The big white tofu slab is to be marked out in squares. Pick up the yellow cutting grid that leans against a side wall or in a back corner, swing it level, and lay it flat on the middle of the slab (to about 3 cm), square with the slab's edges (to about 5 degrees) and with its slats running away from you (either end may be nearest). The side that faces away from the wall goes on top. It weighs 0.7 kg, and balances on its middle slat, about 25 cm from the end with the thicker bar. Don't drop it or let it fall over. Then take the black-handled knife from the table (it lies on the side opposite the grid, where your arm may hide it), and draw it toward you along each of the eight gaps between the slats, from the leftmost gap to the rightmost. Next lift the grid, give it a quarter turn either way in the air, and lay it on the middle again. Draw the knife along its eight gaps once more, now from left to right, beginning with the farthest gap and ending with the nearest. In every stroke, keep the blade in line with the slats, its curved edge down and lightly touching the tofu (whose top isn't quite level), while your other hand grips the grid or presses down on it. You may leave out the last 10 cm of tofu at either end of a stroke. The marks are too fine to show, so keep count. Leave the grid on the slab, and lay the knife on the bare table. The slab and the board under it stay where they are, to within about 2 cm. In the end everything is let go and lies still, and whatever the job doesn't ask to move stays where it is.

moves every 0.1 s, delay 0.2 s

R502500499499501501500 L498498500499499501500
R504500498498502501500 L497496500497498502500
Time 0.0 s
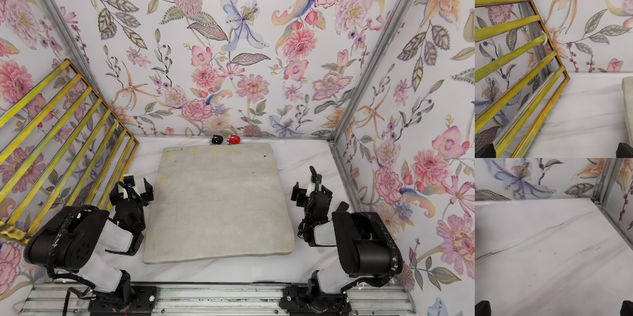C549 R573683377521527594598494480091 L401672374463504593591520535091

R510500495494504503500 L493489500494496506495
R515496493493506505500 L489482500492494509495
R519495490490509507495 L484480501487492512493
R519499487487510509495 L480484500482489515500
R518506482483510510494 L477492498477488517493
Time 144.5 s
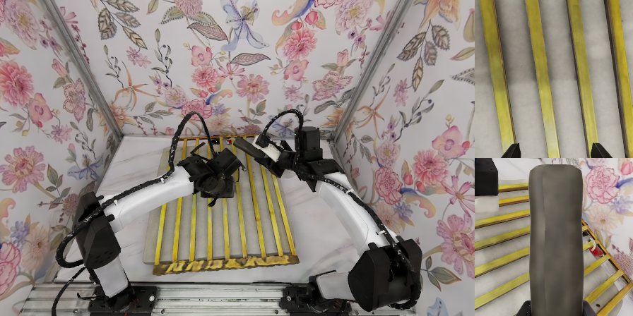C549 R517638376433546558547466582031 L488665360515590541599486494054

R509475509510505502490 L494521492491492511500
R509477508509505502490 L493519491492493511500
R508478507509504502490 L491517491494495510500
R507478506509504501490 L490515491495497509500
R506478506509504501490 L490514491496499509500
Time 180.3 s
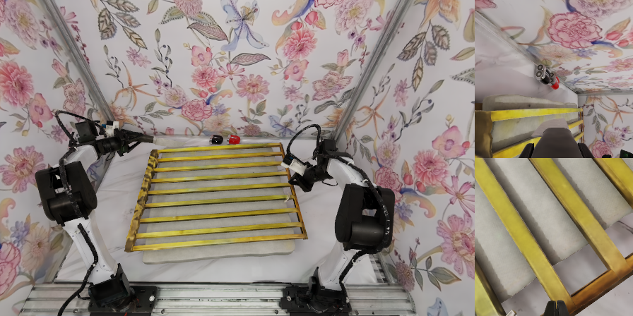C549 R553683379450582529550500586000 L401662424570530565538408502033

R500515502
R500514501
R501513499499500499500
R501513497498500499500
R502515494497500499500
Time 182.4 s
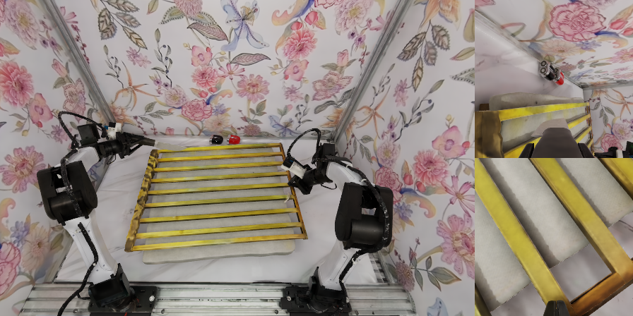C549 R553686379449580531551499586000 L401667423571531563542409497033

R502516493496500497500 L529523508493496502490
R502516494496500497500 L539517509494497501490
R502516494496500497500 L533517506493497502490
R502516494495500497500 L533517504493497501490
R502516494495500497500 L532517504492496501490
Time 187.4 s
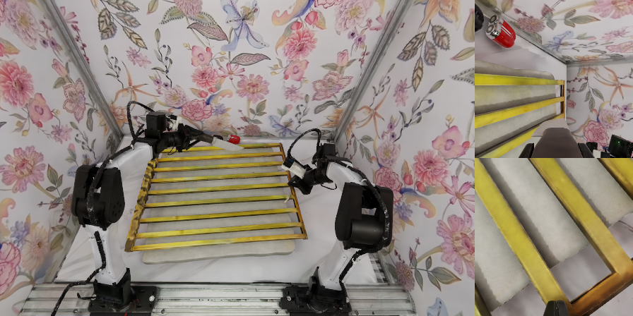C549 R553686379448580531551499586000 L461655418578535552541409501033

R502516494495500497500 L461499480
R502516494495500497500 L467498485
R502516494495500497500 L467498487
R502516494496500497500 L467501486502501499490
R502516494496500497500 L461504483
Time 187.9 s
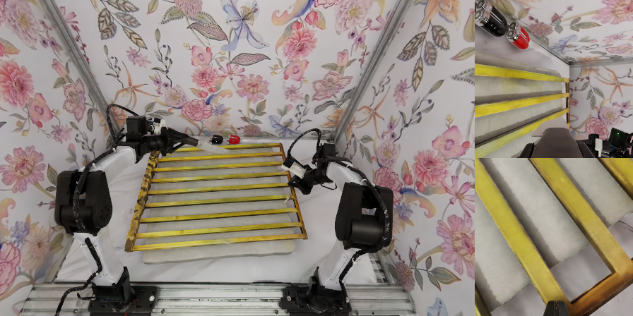C549 R553686379448580531551499586000 L449655414577535553541409500033

R502516494495500497500 L467503487
R502516494495500497500 L468505489501500499490
R502516493495500497500 L469508488
R502516494495500497500 L464513486499501498490
R502516494495500497500 L467511489
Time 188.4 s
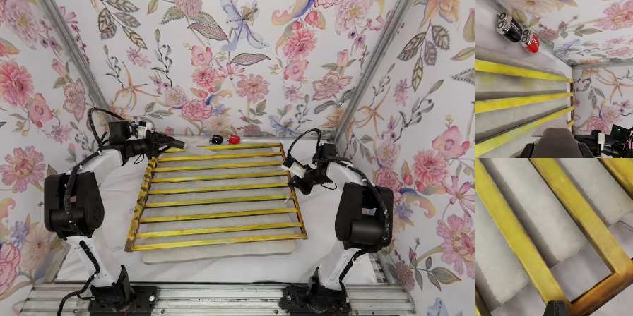C549 R553686379448580531551499586000 L435656411577534554540409500033

R502516494496500497500 L466509491500500499490
R502516494496500497500 L466509492501501499490
R502516494495500497500 L462510493501500498490
R502516494495500497500 L467510495
R502516494495500497500 L472513498500499498490
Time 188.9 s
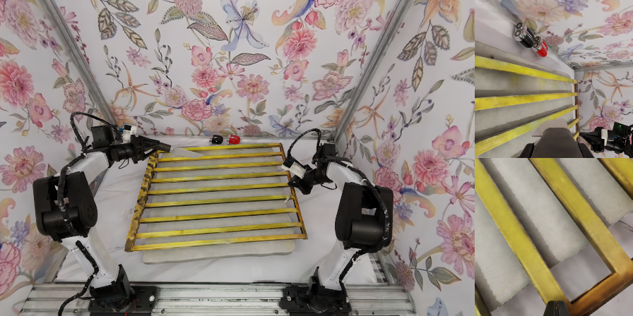C549 R553686379448580531551499586000 L421658408576532557540408498033

R502516494495500497500 L478515500499500498490
R502516494495500497500 L480515501499499499490
R502516494495500497500 L480514501
R502516494495500497500 L482512501498498499490
R502516494495500497500 L485511502
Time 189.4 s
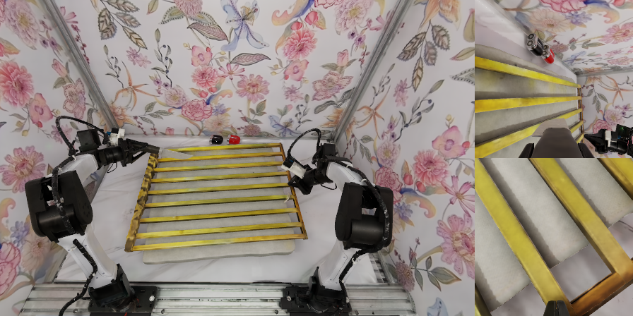C549 R553686379448580531551499586000 L409660407573531560541409498033

R502516494495500497500 L487510502
R502516494496500497500 L487511502498499498490
R502516494496500497500 L487511501
R502516494495500497500 L487511501498499498490
R502516494495500497500 L490511501
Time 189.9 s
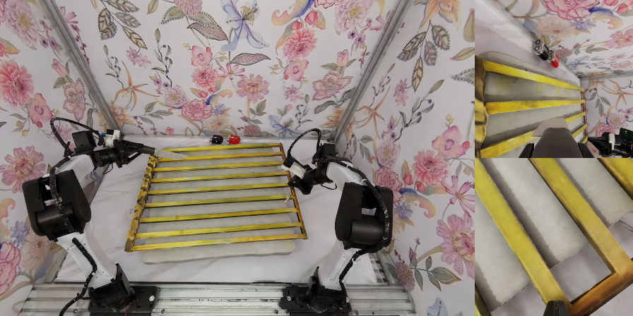C549 R553686379448580531551499586000 L406661407572532562541409498033

R502516494495500497500 L493510501498500498490
R502516493495500497500 L495509501498500497490
R502516493495500497500 L496508501498500497490
R502516494495500497500 L496508501498500497490
R502516494495500497500 L496508501498500497490
R502516494495500497500 L496507502
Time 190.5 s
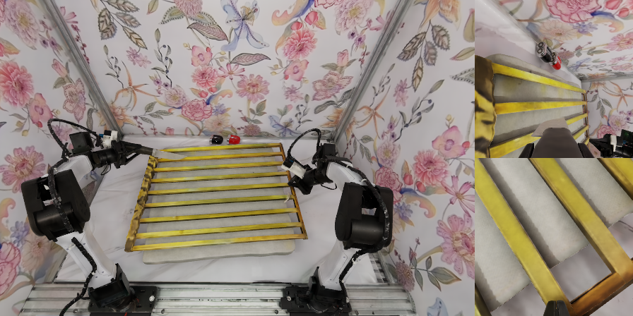C549 R553686379448580531551499586000 L404662407571532562542409499033

R502516494495500497500 L497504501
R502516494496500497500 L499500501
R502516494496500497500 L500497501
R502516493495500497500 L500497501
R502516494495500497500 L500497501
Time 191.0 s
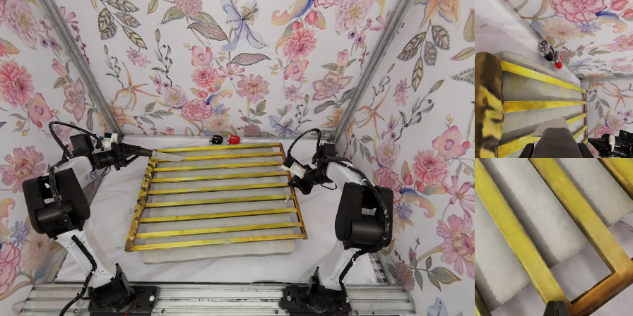C549 R553686379448580531551499586000 L403665407572531562539408501033

R502516494495500497500 L500498501
R502516494495500497500
R502516494495500497500
R502516494496500497500
R502516494496500497500
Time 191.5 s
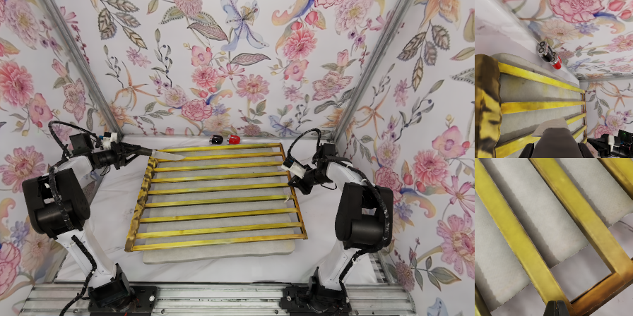C549 R553686379448580531551499586000 L402664408572531562539408500033

R502516494495500497500 L500513502501500501490
R502516494495500497500 L499525503502499502490
R502516494495500497500 L497537503499497503490
R502516494495500497500 L497547500494494504490
R502516494495500497500 L506538501492494504490
R502516494496500497500 L516525502492494505490
R502516494496500497500 L529517505493495505490
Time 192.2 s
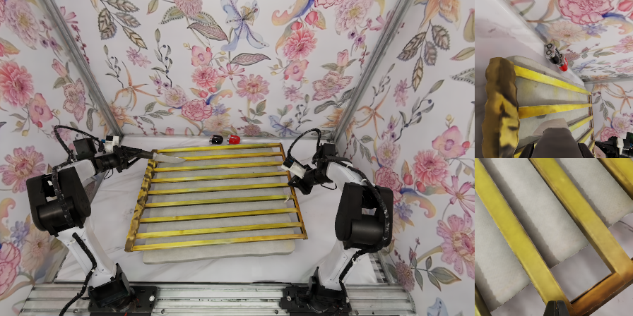C549 R553686379448580531551499586000 L402671409571531563540409500033

R502516494495500497500 L541517505493496505490
R502516493495500497500 L534516502493496504490
R502516493495500497500 L534517500493495504490
R502516494495500497500 L533518500492495504490
R502516494495500497500 L528517498492495504490
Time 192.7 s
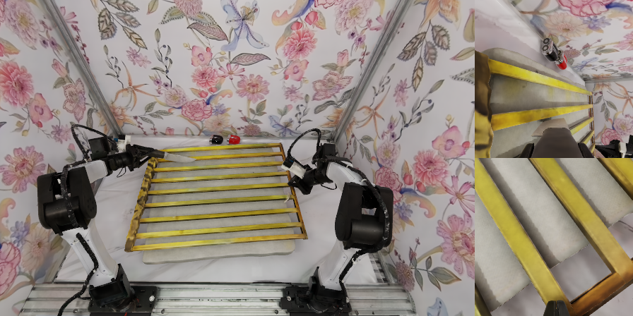C549 R553686379448580531551499586000 L414671411571532562541409501033

R502516494495500497500 L535518499492496504490
R502516493495500497500 L537519498492496503490
R502516494495500497500 L530520497492495503490
R502516494495500497500 L533520498492496503490
R502516494495500497500 L535520500493495504490
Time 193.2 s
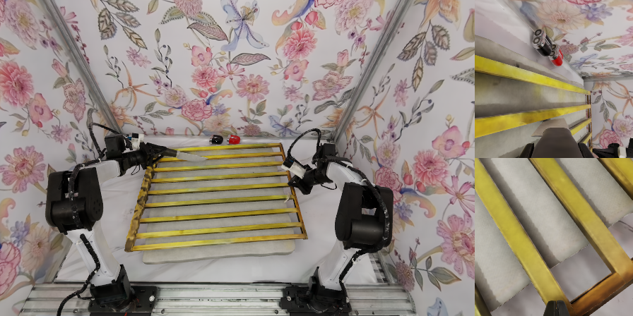C549 R553686379448580531551499586000 L427671413572534561541409502033

R502516494495500497500 L529520499493495504490
R502516494495500497500 L533520500493496504490
R502516494495500497500 L534519501494495504490
R502516494496500497500 L526519501494495504490
R502516494496500497500 L531519502494495504490
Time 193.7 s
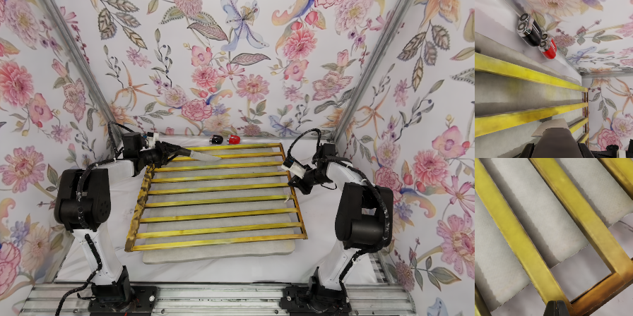C549 R553686379448580531551499586000 L441671414573535559541409503033

R502516494495500497500 L533519503495495503490
R502516494495500497500 L527519504495495503490
R502516494495500497500 L532519504496496503490
R502516494495500497500 L533518505496495504490
R502516493495500497500 L527518505496495504490
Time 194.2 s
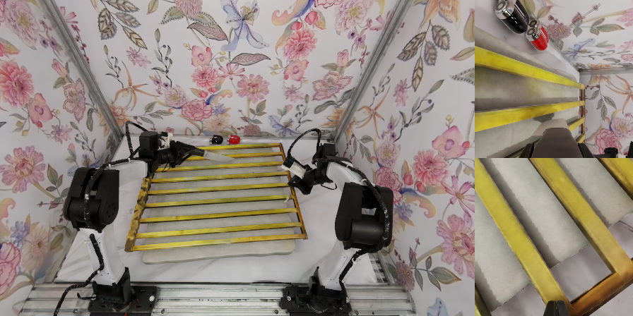C549 R553686379448580531551499586000 L455671414574535558541409504033

R502516494495500497500 L531518504496495504490
R502516494495500497500 L533518504497494503490
R502516494495500497500 L526518505497494504490
R502516494495500497500 L531518504497495504490
R502516494495500497500 L533518504497494504490
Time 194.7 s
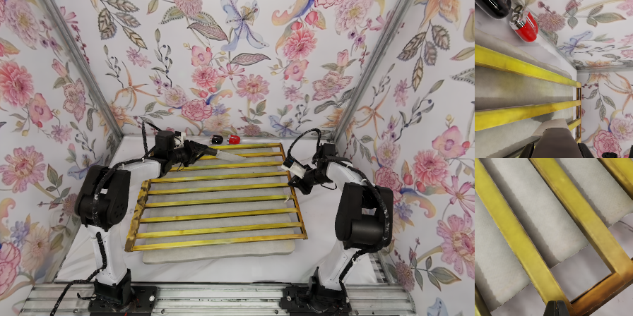C549 R553686379448580531551499586000 L471671414574535557540409504033

R502516494496500497500 L526518504497494504490
R502516494495500497500 L530520503497494504490
R502516493495500497500 L532522503496494504490
R502516494495500497500 L527522503496494504490
R502516494495500497500 L530524500496495505490
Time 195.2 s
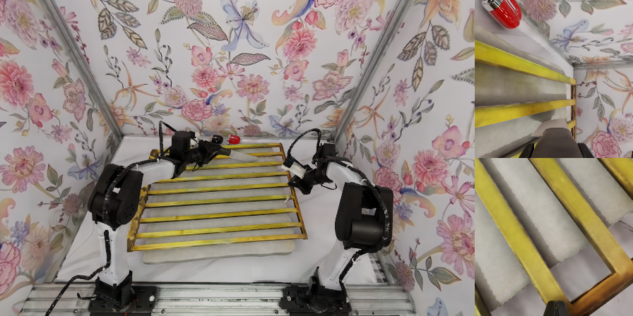C549 R553686379448580531551499586000 L483671415574534557540408503033

R502516494495500497500 L531525499496496505490
R502516494496500497500 L526501501499497503490
R502516494496500497500 L521477501502499501490
R502516493495500497500 L497461499
R502516493495500497500 L480447500502498501490
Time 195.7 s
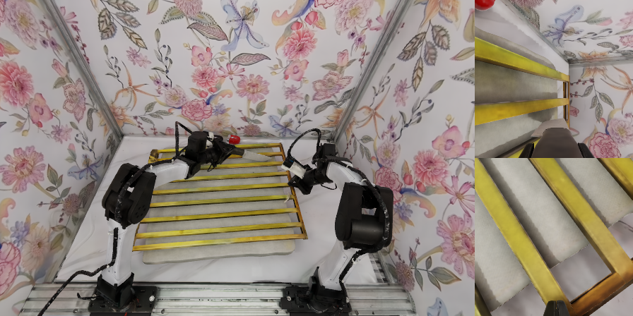C549 R553686379448580531551499586000 L498671414575534556540408503033

R502516494495500497500 L461453496502499501490
R502516494495500497500 L452456493503500501490
R502516494495500497500 L450465489504501501490
R502516494495500497500 L465483486502502502490
R502516494495500497500 L469496481500503503490
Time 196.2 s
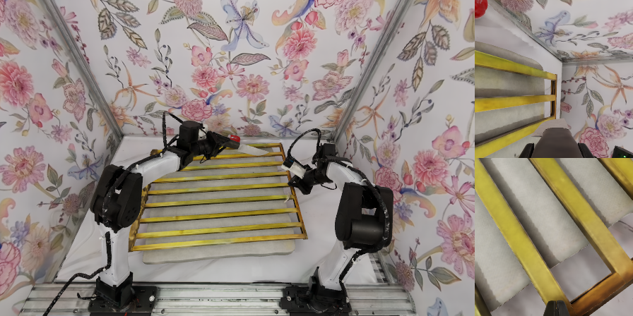C549 R553686379448580531551499586000 L489658414576534555539408503033

R502516493495500497500 L468501478500504503490
R502516494496500497500 L461499474500504503490
R502516494495500497500 L466492480502503502490
R502516494495500497500 L466487481504502501490
R502516494495500497500 L467490479504502501490
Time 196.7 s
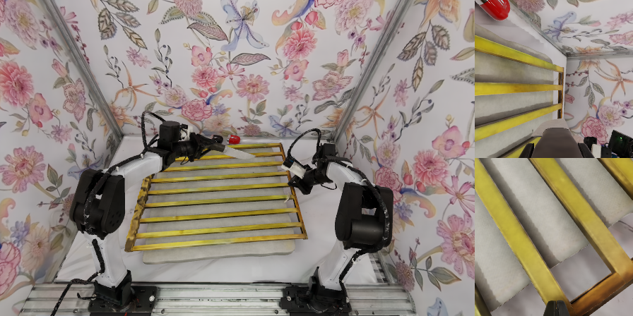C549 R553686379448580531551499586000 L475658409577537551540409505033

R502516494495500497500 L461495475503502502490
R502516494495500497500 L469496481503501502490
R502516493495500497500 L468495481503500502490
R502516494495500497500 L469497478503501502490
R502516494495500497500 L462499474503501501490
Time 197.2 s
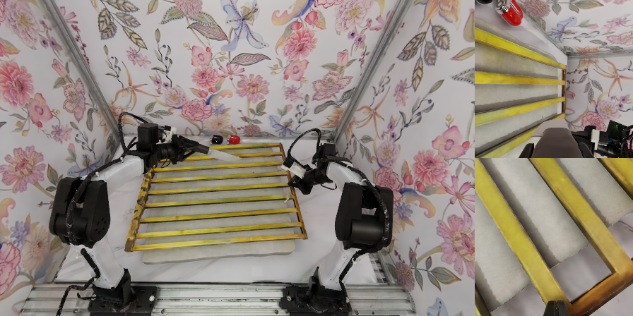C549 R553686379448580531551499586000 L460656404578536551540408503033

R502516494495500497500 L469498480503501501490
R502516494496500497500 L470499482503501501490
R502516494495500497500 L470501481503501502490
R502516494495500497500 L463504478
R502516494495500497500 L471503482
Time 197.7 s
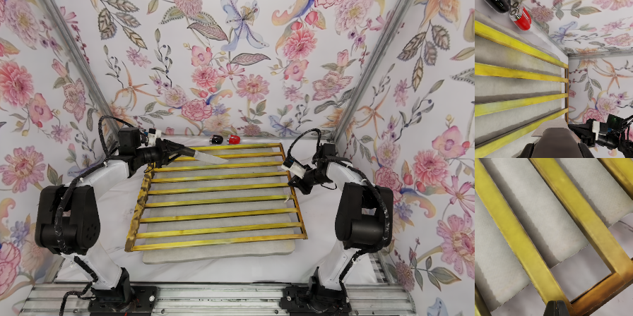C549 R553686379448580531551499586000 L447656399578534552539408502033

R502516494495500497500 L471505484502501501490
R502516494495500497500 L472509483501501500490
R502516494496500497500 L465513481
R502516494496500497500 L470512484
R502516494495500497500 L471510486501500500490
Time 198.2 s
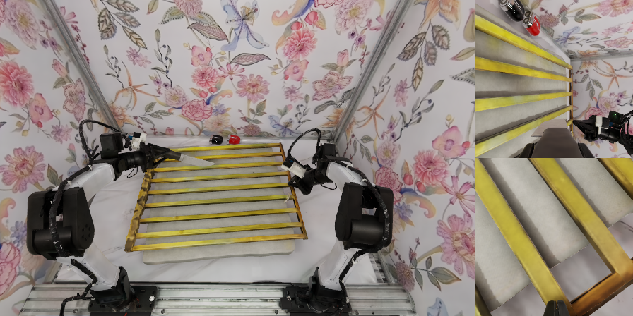C549 R553686379448580531551499586000 L431658396577533555538408502033

R502516494495500497500 L472511487501501500490
R502516494495500497500 L466512487501500500490
R502516493495500497500 L471513489
R502516494495500497500 L477514493500500500490
R502516494495500497500 L483510495500500500490
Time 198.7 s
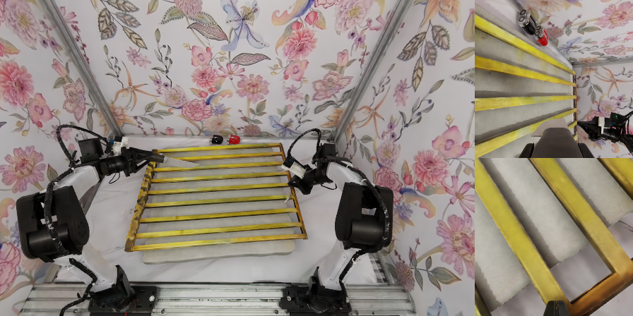C549 R553686379448580531551499586000 L415660394575531559538408501033

R502516494495500497500 L483508497501499501490
R502516494495500497500 L483507498
R502516494495500497500 L486506498501499501490
R502516494495500497500 L490506498
R502516494495500497500 L492506497
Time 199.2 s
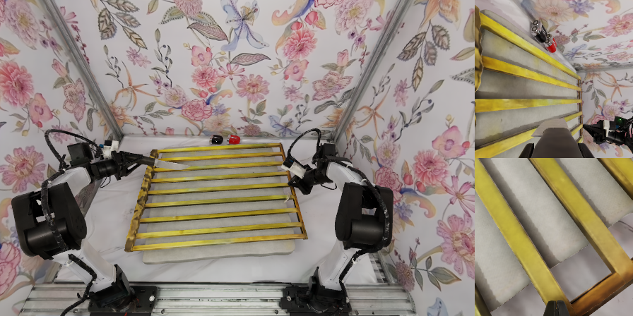C549 R553686379448580531551499586000 L408662393573531561539408500033

R502516494495500497500 L493506497499500500490
R502516494496500497500 L493506498
R502516494496500497500 L493506497499499500490
R502516493495500497500 L494506497
R502516493495500497500 L497505497
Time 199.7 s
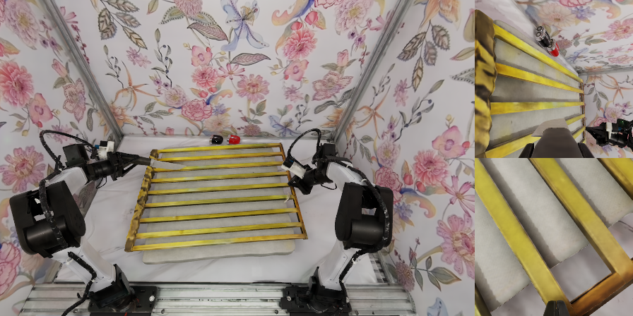C549 R553686379448580531551499586000 L405663394572531562540408500033

R502516494495500497500 L499505497
R502516493495500497500 L501505497
R502516494495500497500 L501505497
R502516494495500497500 L501505497
R502516494495500497500 L501505497
R502516494495500497500 L501505498
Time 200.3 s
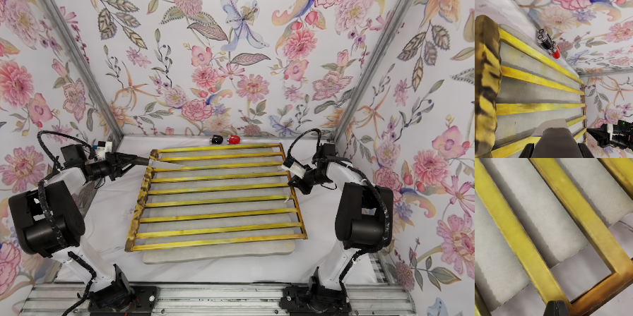C549 R553686379448580531551499586000 L403663394571531563540408500033

R502516494495500497500 L501504498
R502516493495500497500 L501502498
R502516494495500497500
R502516494495500497500
R502516493495500497500
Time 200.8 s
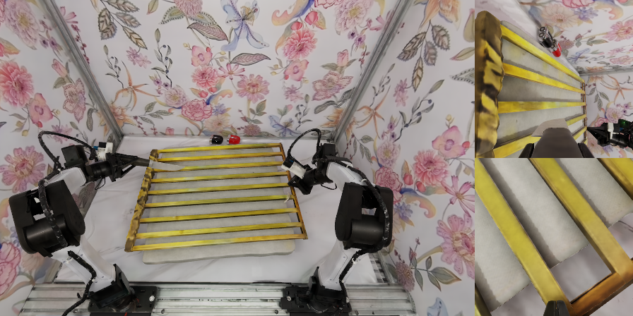C549 R553686379448580531551499586000 L403664393572531562540408500033

R502516494495500497500
R502516494495500497500 L499513501501499501490
R502516494495500497500 L498526503503499502490
R502516494495500497500 L496536504500497504490
R502516494496500497500 L494541505496494506490
R502516494495500497500 L502526507496493507490
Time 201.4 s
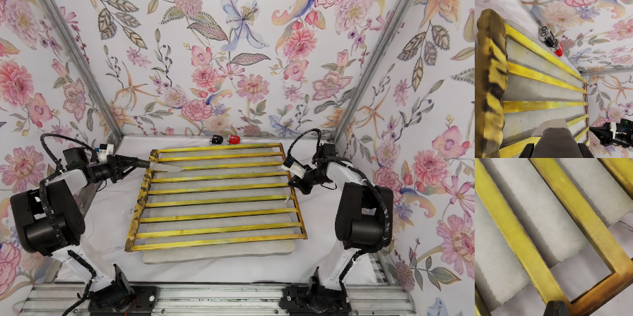C549 R553686379448580531551499586000 L403668393572531563540408500033

R502516493495500497500 L511516508496493508490
R502516493495500497500 L523513510496494508490
R502516494495500497500 L535512511495494508490
R502516494495500497500 L528513509495494507490
R502516494495500497500 L528514508494493506490
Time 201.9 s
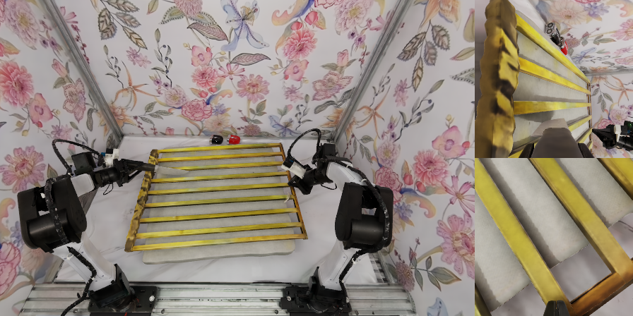C549 R553686379448580531551499586000 L408672394572531562539408501033

R502516494495500497500 L529515508493492506490
R502516494495500497500 L525515506494493506490
R502516494495500497500 L530516506494494506490
R502516494495500497500 L531517505493493505490
R502516494495500497500 L526518504493493505490
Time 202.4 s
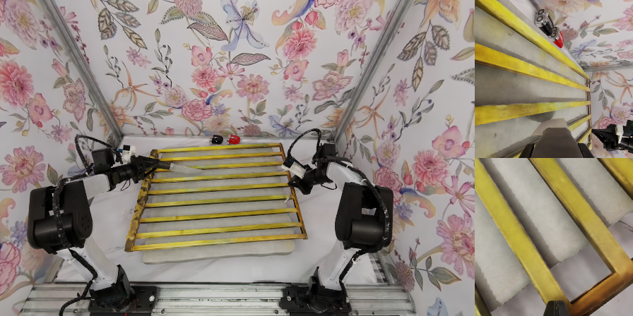C549 R553686379448580531551499586000 L424671396573533560540409502033

R502516494496500497500 L531518504493493505490
R502516494495500497500 L532520506493493504490
R502516493495500497500 L526520505493493504490
R502516494495500497500 L529519505494494504490
R502516494495500497500 L531519507494493504490
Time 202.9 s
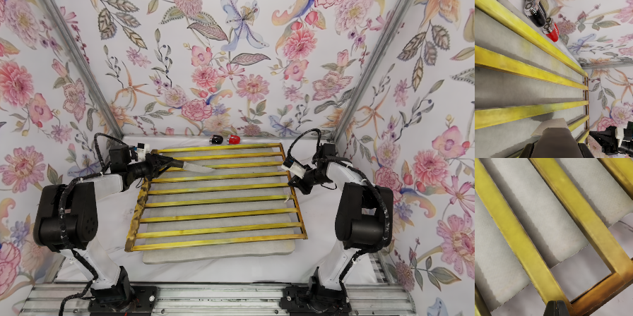C549 R553686379448580531551499586000 L436671398573534559541409502033

R502516494495500497500 L527518506494494504490
R502516494495500497500 L531518507494494504490
R502516494495500497500 L532518508495494504490
R502516494495500497500 L527517508495494504490
R502516494495500497500 L531517507496494504490
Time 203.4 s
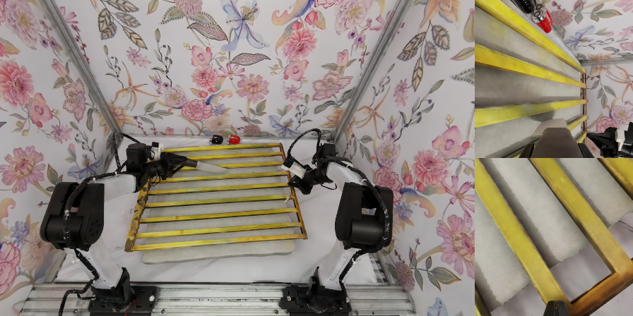C549 R553686379448580531551499586000 L450671399574535558541409503033

R502516494495500497500 L533517507495493504490
R502516494495500497500 L528516507496493504490
R502516494496500497500 L531516507496493504490
R502516494496500497500 L532517508496493503490
R502516493495500497500 L527516508496493503490
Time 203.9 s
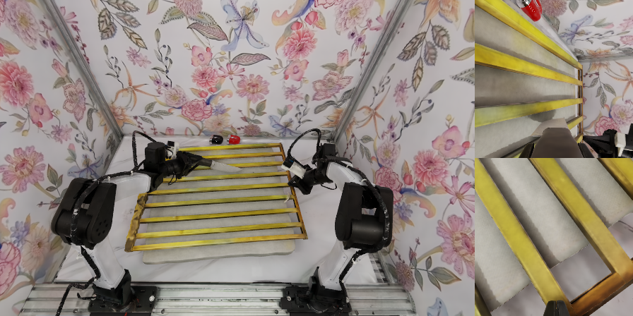C549 R553686379448580531551499586000 L464671399574535557541409503033

R502516494495500497500 L531516507497493503490
R502516494495500497500 L533516507497493504490
R502516494495500497500 L528516507498493504490
R502516494495500497500 L532517505497494504490
R502516493495500497500 L533518504497493504490
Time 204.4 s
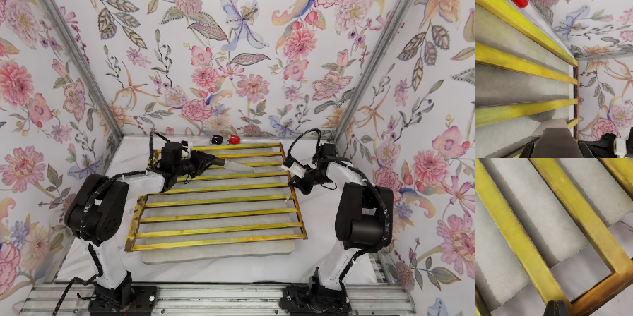C549 R553686379448580531551499586000 L478671400575535557540409503033

R502516494495500497500 L528518505497493504490
R502516494495500497500 L531520502496494504490
R502516494495500497500 L532523501496494504490
R502516494496500497500 L529499502499496502490
R502516494496500497500 L524476501502499500490
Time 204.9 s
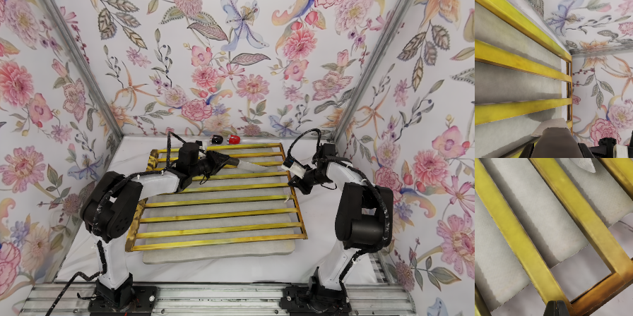C549 R553686379448580531551499586000 L492671400575534557540408502033

R502516493495500497500 L500460501
R502516493495500497500 L481446502502498500490
R502516494495500497500 L464447499503498500490
R502516494495500497500 L456448496505499499490
R502516493495500497500 L456459491506501499490
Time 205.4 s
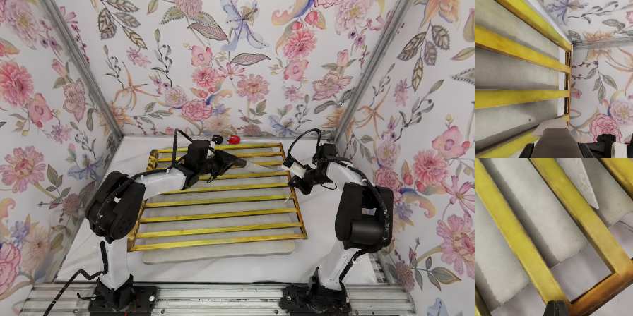C549 R553686379448580531551499586000 L497668398575539553542410506033

R502516493495500497500 L469476489504502500490
R502516494495500497500 L471490484502503501490
R502516494495500497500 L470492482502504500490
R502516494495500497500 L462489479502504500490
R502516494495500497500 L468483485505502499490
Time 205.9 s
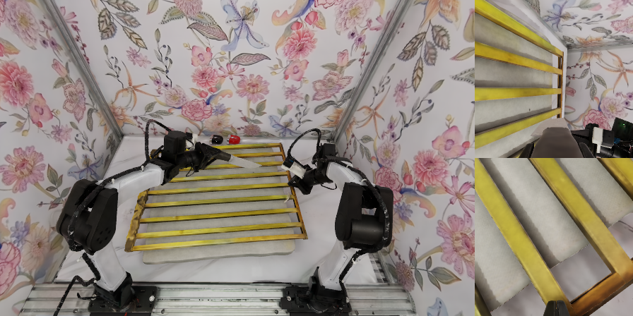C549 R553686379448580531551499586000 L481659396577538552542409505033

R502516494495500497500 L469480485506502499490
R502516494495500497500 L470483483506502499490
R502516494495500497500 L463487480505501500490
R502516494496500497500 L471488486505500500490
R502516494495500497500 L471488485506500500490
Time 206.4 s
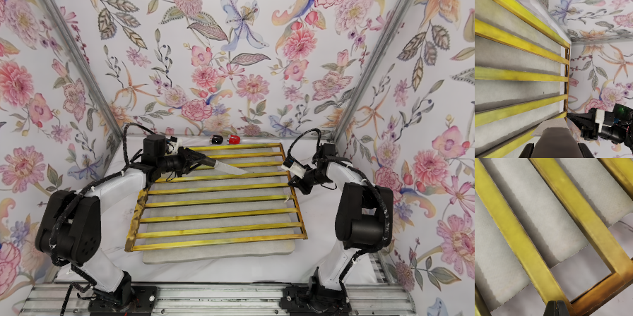C549 R553686379448580531551499586000 L467659390578539549541409506033

R502516493495500497500 L471490483506501500490
R502516493495500497500 L463492480505500500490
R502516494495500497500 L472491485505500501490
R502516494495500497500 L473492486506501500490
R502516493495500497500 L471495486506501500490
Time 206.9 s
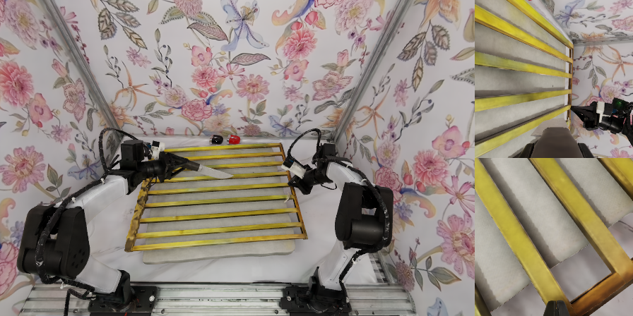C549 R553686379448580531551499586000 L452658384578538550540409506033

R502516493495500497500 L462499484505500500490
R502516494495500497500 L472497488505500501490
R502516494495500497500 L474496489505501501490
R502516494495500497500 L473498489505501500490
R502516494495500497500 L463501489505500499490
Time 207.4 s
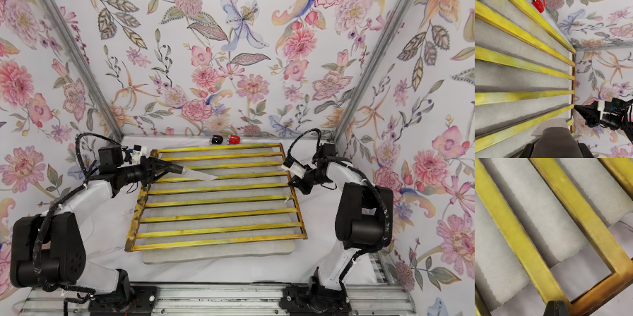C549 R553686379448580531551499586000 L438659381578535552539408504033

R502516494495500497500 L471501492504499500490
R502516494495500497500 L474503491504500500490
R502516494495500497500 L473506491503501500490
R502516494496500497500 L466508491503500500490
R502516494495500497500 L471507495
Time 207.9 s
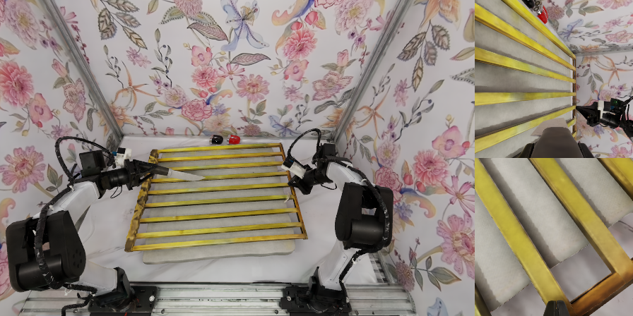C549 R553686379448580531551499586000 L425659379576532556538408501033

R502516494495500497500 L477503498503499501490
R502516494495500497500 L483498500505499502490
R502516494495500497500 L481499501504498502490
R502516493495500497500 L482500503503498502490
R502516494495500497500 L485500503
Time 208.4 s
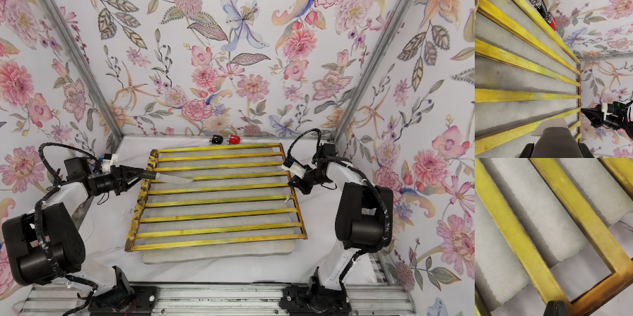C549 R553686379448580531551499586000 L412663377574532560538408502033

R502516494495500497500 L489499503502499501490
R502516493495500497500 L491498502
R502516494495500497500 L492498502502499501490
R502516494495500497500 L491498502
R502516494495500497500 L491498503502499501490
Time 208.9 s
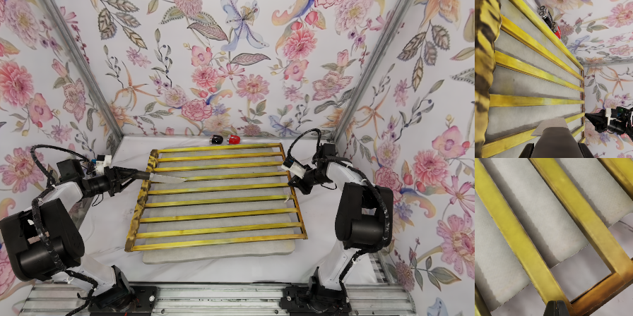C549 R553686379448580531551499586000 L407664377572532562539408502033

R502516494495500497500 L493497503
R502516494495500497500 L496496502
R502516494495500497500 L498496502
R502516494495500497500 L499496502
R502516494495500497500 L499496502
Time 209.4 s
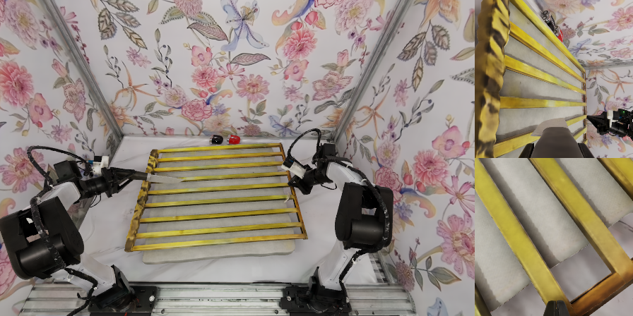C549 R553686379448580531551499586000 L405665378571532563539408502032

R502516494496500497500 L499496503
R502516494496500497500 L499496502
R502516493495500497500 L500497501
R502516493495500497500
R502516494495500497500
